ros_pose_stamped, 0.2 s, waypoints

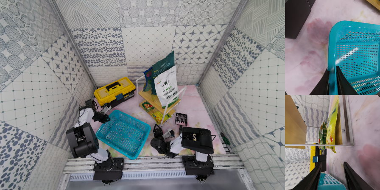R 232 -46 60, 96 7 -27, -25 -19 -95, 53. L 299 343 97, 23 -35 -91, -48 -86 21, 17. Camera -107 66 894, 63 -1 -78, -3 -100 -1
right_pose: {position: {x: 0.2325, y: -0.0455, z: 0.0604}, orientation: {x: -0.626, y: 0.491, z: -0.448, w: 0.408}}
right_gripper: {position: 0.0526}
left_pose: {position: {x: 0.2992, y: 0.3432, z: 0.0973}, orientation: {x: 0.950, y: -0.226, z: 0.158, w: 0.146}}
left_gripper: {position: 0.0168}

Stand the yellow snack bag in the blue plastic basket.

right_pose: {position: {x: 0.2346, y: -0.0547, z: 0.0577}, orientation: {x: -0.626, y: 0.488, z: -0.460, w: 0.398}}
right_gripper: {position: 0.0527}
left_pose: {position: {x: 0.3000, y: 0.3527, z: 0.0944}, orientation: {x: 0.953, y: -0.234, z: 0.152, w: 0.121}}
left_gripper: {position: 0.0020}
